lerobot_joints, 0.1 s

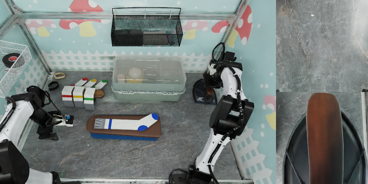R joints -23 115 108 -61 -7 -13, 445 -472 174, 39 -5 -92, -15 -99 -1, 28. L joints 8 85 68 -75 9 99, 241 315 135, -2 -16 -99, -100 -2 2, 84. Camera -114 -30 871, 61 -6 -79, -7 -100 2
{"right_j1.pos": -23.0, "right_j2.pos": 115.2, "right_j3.pos": 108.0, "right_j4.pos": -60.7, "right_j5.pos": -6.9, "right_j6.pos": -13.4, "right_grip.pos": 30, "left_j1.pos": 8.4, "left_j2.pos": 84.6, "left_j3.pos": 67.9, "left_j4.pos": -75.3, "left_j5.pos": 8.8, "left_j6.pos": 98.7, "left_grip.pos": 89}

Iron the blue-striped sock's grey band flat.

{"right_j1.pos": -23.2, "right_j2.pos": 113.8, "right_j3.pos": 107.5, "right_j4.pos": -57.6, "right_j5.pos": -7.9, "right_j6.pos": -13.7, "right_grip.pos": 0, "left_j1.pos": 11.2, "left_j2.pos": 83.7, "left_j3.pos": 67.4, "left_j4.pos": -75.8, "left_j5.pos": 9.2, "left_j6.pos": 101.0, "left_grip.pos": 89}
